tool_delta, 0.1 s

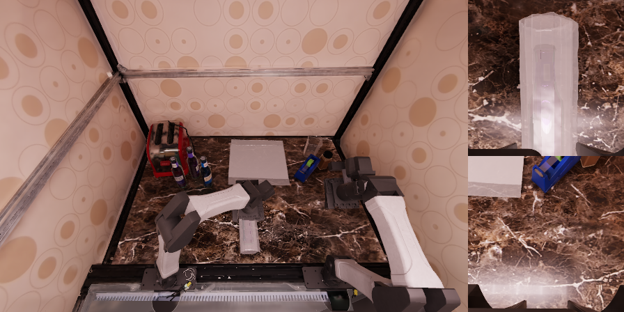R 367 677 322, -1 91 41, 100 0 2, 50. L 56 817 324, -1 97 25, 100 0 3, 74. Camera 876, 0 77 64, 100 0 0

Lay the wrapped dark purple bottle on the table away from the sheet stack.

R500500500500500500499 L494498518502499501499
